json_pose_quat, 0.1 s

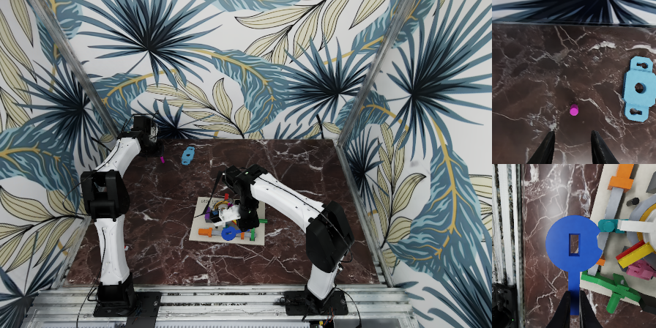R 205 -68 135, -20 12 -97, 97 15 -18, 10. L 579 320 96, 50 3 -87, 5 -100 0, 35. Camera -113 -65 890, 62 -1 -79, -1 -100 1
{"right": {"position": [0.205, -0.068, 0.135], "rotation": [0.114, -0.651, -0.750, 0.021], "gripper": 0.010}, "left": {"position": [0.579, 0.320, 0.096], "rotation": [0.007, -0.966, -0.025, -0.259], "gripper": 0.035}}

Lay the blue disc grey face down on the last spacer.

{"right": {"position": [0.221, -0.061, 0.139], "rotation": [0.112, -0.750, -0.651, 0.029], "gripper": 0.000}, "left": {"rotation": [0.007, -0.965, -0.025, -0.260]}}
